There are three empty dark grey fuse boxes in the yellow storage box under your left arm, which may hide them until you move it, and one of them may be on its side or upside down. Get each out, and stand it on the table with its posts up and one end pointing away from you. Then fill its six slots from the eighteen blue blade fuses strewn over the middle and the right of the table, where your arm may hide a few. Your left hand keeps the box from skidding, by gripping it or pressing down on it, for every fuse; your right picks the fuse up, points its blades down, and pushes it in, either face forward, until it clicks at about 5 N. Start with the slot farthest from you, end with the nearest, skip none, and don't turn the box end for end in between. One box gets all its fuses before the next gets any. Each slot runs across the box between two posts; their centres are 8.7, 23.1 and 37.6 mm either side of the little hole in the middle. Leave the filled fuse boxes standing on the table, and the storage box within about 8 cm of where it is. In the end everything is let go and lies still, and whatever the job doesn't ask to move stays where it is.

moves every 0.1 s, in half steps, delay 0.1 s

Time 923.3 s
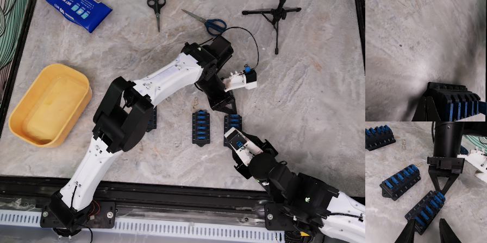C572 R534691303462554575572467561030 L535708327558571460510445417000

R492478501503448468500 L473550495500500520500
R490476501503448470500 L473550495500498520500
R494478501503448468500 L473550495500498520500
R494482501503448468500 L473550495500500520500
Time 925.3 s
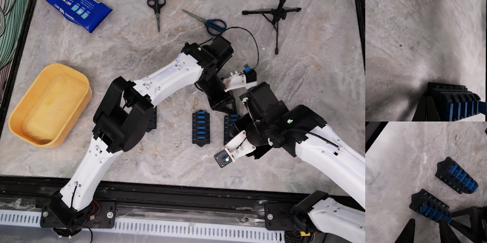C572 R532691302467594510443471577030 L535708327558571460510445417000

R524498498498450460500 L473550495500500518500
R528500497498452460500 L473550495500500520500
R530502497498452458500 L473550495500500520500
R526510499498458462500 L473550495500500520500
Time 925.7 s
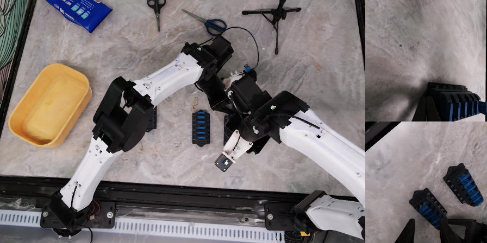C572 R532691302479598503423482561030 L535708327558571460510445417000

R522516504499464466500 L473550495500500518500
R523512506499474474500 L473550495500498520500
R521510508502484480500 L473550495500498520500
R515504511503490486500 L473550495500500520500
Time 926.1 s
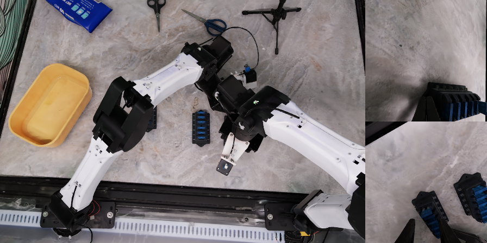C572 R532695302490600498413493548030 L535708327558571460510445417000

R511506511503492488500 L473550495500498520500
R511506511503494490500 L473550495500500520500
R509506511503496492500 L473550495500500518500
R507508513503496492500 L473550495500500518500
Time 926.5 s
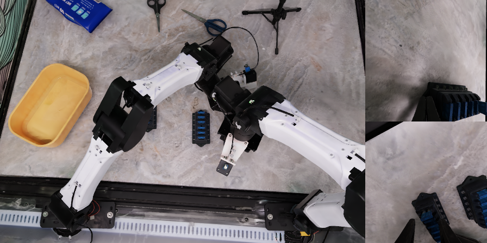C572 R532696302492600498411494546030 L535708327558571460510445417000

R509508509503498490500 L473550495500500520500
R511506507503498490500 L473550495500500520500
R513504507503498492500 L473550495500498520500
R515502507503498492500 L473550495500500518500
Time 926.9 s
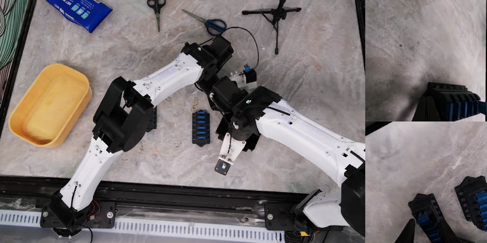C572 R531697303492600498411494545030 L535708327558571460510445417000

R517502506501498490500 L473550495500500520500
R519502504501500490500 L473550495500500520500
R520502502501500490500 L473550495500498520500
R520500502501500490500 L473550495500500518500
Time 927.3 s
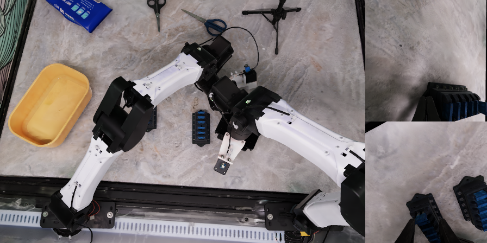C572 R530698304492600499411493545030 L535708327558571460510445417000

R520500502501500490500 L473550495500500518500
R518500502499498490500 L473550495500498520500
R516500498499498492500 L473550495500500520500
R510500499499498494500 L473550495500500520500
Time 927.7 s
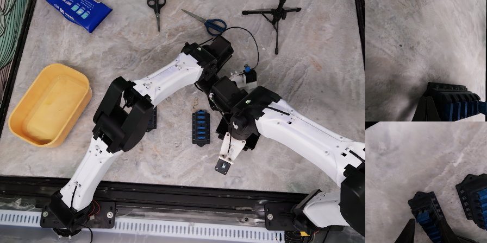C572 R532698304495600499411495545030 L535708327558571460510445417000

R504498500 L473550495500500520500
L473550495500498520500
L473550495500500518500
R498498502 L473550495500500520500
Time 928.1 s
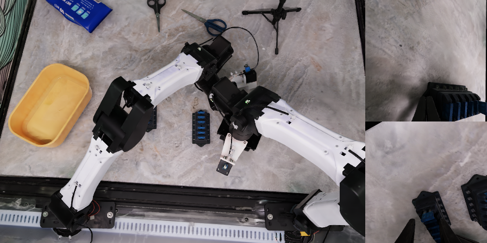C572 R533698304497600499410498544030 L535708327558571460510445417000

R496498502 L473550495500500520500
R496498502 L473550495500500520500
R496498502 L473550495500498520500
L473550495500498520500
L473550495500500520500
L473550495500500520500
L473550495500498520500
R500500502500500500480 L473550495500500520500
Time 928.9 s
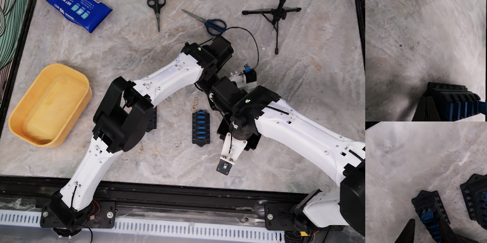C572 R533698304497600499410497544030 L535708327558571460510445417000

R500502504500502500480 L473550495500500518500
R500502504500502500487 L473550495500498520500
R500504504 L473550495500498520500
R502506504500500498500 L473550495500500520500
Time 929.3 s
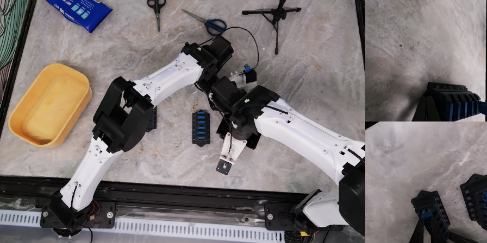C572 R533698304497600499410498544006 L535708327558571460510445417000

R502506504 L473550495500500520500
R502506504 L473550495500500518500
R502506504500502498500 L473550495500498520500
R504510500498502496500 L473550495500500520500
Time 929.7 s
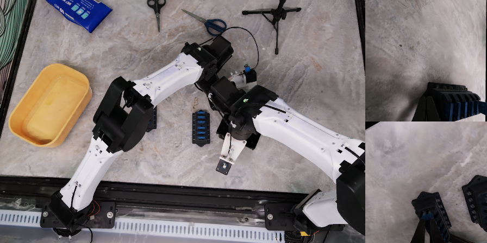C572 R533699304498600498410499544005 L535708327558571460510445417000

R508514497 L473550495500500520500
R517526486493502491500 L473550495500498520500
R524538478489502487500 L473550495500500520500
R527542473486502485500 L473550495500500520500
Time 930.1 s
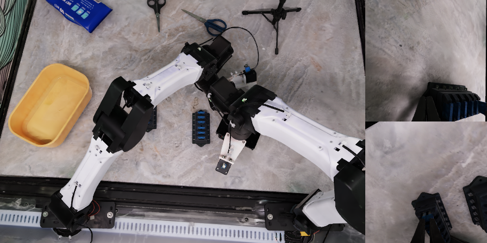C572 R533700304499600497410500544005 L535708327558571460510445417000

R533548467484502483500 L473550495500500520500
R538554462482502482500 L473550495500498520500
R540558460480502480500 L473550495500498518500
R544562455478502478500 L473550495500498520500
R544562453478500478500 L473550495500500520500
R544560455478500478500 L473550495500500520500
R545562451478502478500 L473550495500498520500
R549564449476502476500 L473550495500500520500
R551568447473500474500 L473550495500500520500
R551568447475500474500 L473550495500500520500
R551566447476500476500 L473550495500500520500
R551566447476502476500 L473550495500498520500
R551566447476502476500 L473550495500500518500
R551566447476500476500 L473550495500500520500
R551566447476500476500 L473550495500500520500
R551566447476500476500 L473550495500498520500
R551566447476500476500 L473550495500500520500
R555570442473500474500 L473550495500500520500
R558574440471500473500 L473550495500500520500
R558574438471500473500 L473550495500498520500
R558574438471500473500 L473550495500498520500
R558574438471500473500 L473550495500500520500
R556574440471500473500 L473550495500500520500
R556574440471500473500 L473550495500498520500
R556574438471500473500 L473550495500498518500
R556572438471500473500 L473550495500498520500
R556572440471502473500 L473550495500500520500
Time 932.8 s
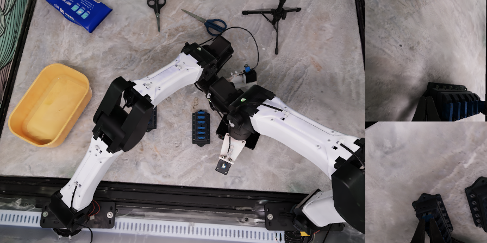C572 R533701304500600496410501544005 L535708327558571459510445417000

R555566442473502474500 L473550495500500520500
R500500500500500500500 L473550495500500520500
R500500500 L473550495500498520500
R500500498 L473550495500500520500
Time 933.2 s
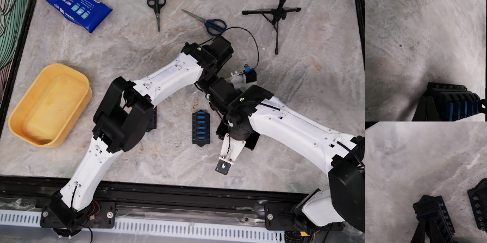C572 R533701303501600495410502544005 L535708327558571459510445417000

L473550495500500520500
L473550495500500520500
R498494500502500502500 L473550495500500520500
R496486502505500506500 L473550495500500520500
R504462500505500506500 L473550495500498520500
R514438497505502506500 L473550495500498518500
R534426495502508502512 L473550495500500520500
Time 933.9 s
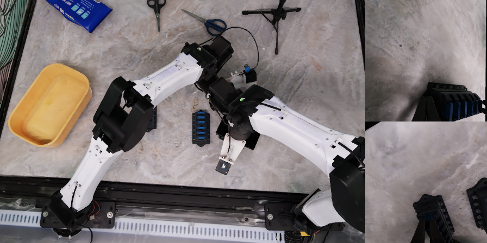C572 R533700303500600496410502544005 L535708327558571459510445417000

R554426493496512496512 L473550495500500520500
R566442499493520495524 L473550495500498520500
R569454505491524495517 L473550495500498520500
R563460510496524496526 L473550495500498520500
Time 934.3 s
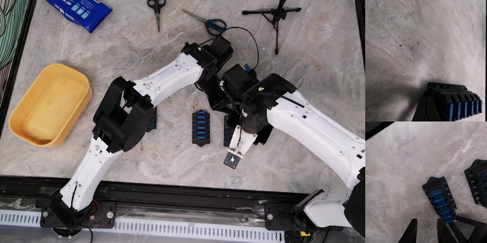C572 R540690305499600497414501551028 L535708327558571459510445417000

R554462513498522498518 L473550495500500520500
R541468508500518498509 L473550495500498520500
R535470507500514500515 L473550495500498520500
R531474505500512500515 L473550495500498520500
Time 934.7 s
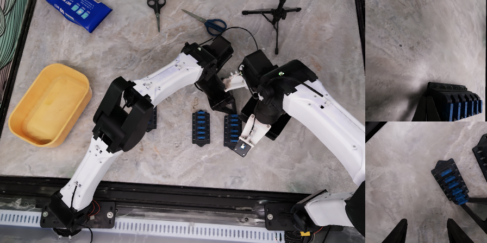C572 R547686309500600495421503561053 L535708327558571459510445417000

R526476503500512500508 L473550495500500520500
R522478502500510500500 L473550495500500520500
R520480500500508500500 L473550495500500520500
R516484500502506500500 L473550495500498520500
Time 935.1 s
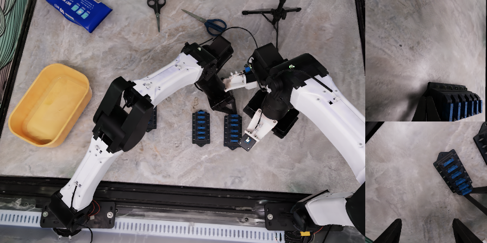C572 R551684311500600495425503566064 L535708327558571459510445417000

R516484500502506500506 L473550495500500520500
R516484502502506500506 L473550495500500520500
R516482502502506500500 L473550495500500520500
R512486499 L473550495500498520500
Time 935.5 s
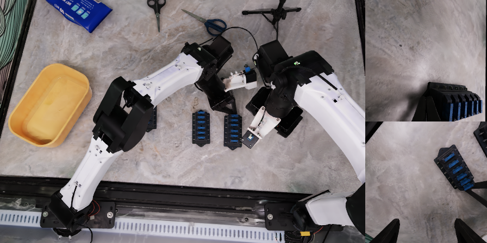C572 R552682311499600495427503568069 L535708327558571459510445417000

R508488495 L473550495500498520500
R506490495 L473550495500500520500
R506490495 L473550495500500520500
R506490495 L473550495500500520500
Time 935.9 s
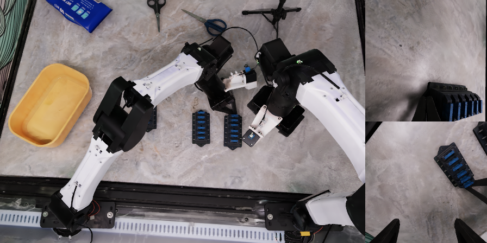C572 R553682312499600495427503569069 L535708327558571459510445417000

R506492497 L473550495500498520500
R504492498 L473550495500500520500
R502494500 L473550495500500520500
L473550495500498520500
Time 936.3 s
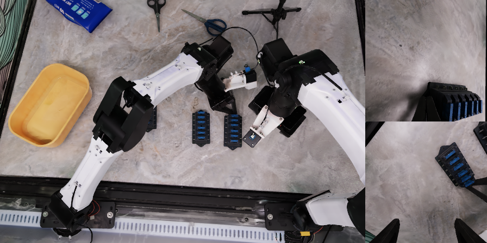C572 R553681311499600495427503569069 L535708327558571459510445417000

L473550495500498520500
L473550495500500520500
L473550495500500520500
L490502501505500506500
L505456506507500493500
L503448510511500491500
L501444512513500491500
L498424520517500486500
L495402529520500482500
L493384529520500482500
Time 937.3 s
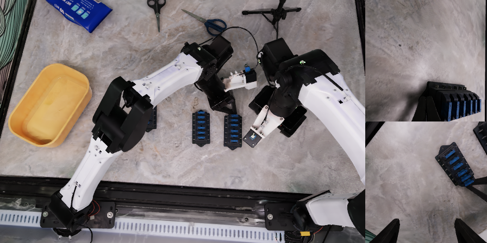C572 R554681311499600495427503569069 L535707327558571460510445417000

L489376529519500484500
L480378526515500488514
L476380522513500489506
L465392512509500491513
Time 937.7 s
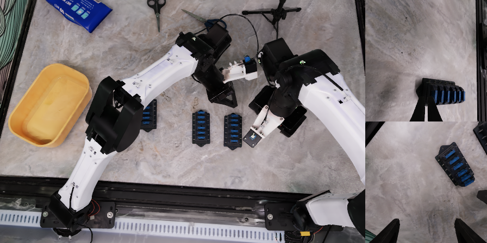C572 R554681311499600495427503569069 L534697331560571463508449414006

L456400504509500491508
L450410501509500491524
L445420495509502491518
L443430494507502491527
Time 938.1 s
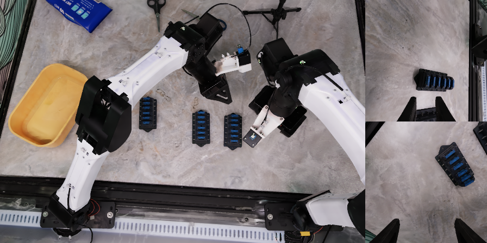C572 R554681311499600495427503569069 L528689332561571464508450414028

L449438493507502491518
L459442494507502491509
L469444493507502491515
L475444494507502489515
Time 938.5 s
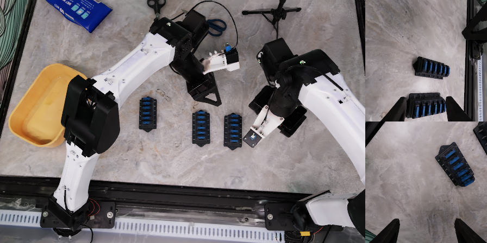C572 R554681311499600495427503569069 L520686331560571464509450414053

L475446494507502489508
L476446496507502489500
L478446496507500489500
L479446494507500489506
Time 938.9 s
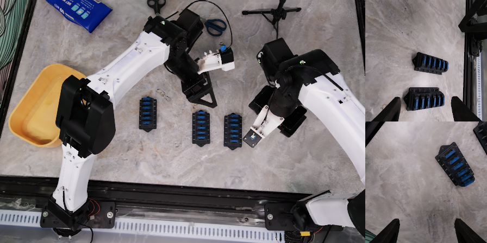C572 R554681311499600495427503569069 L517685331560572464508450414064

L481446494507500489506
L487448495507502489500
L492450497507500489500
L494452497505500489500
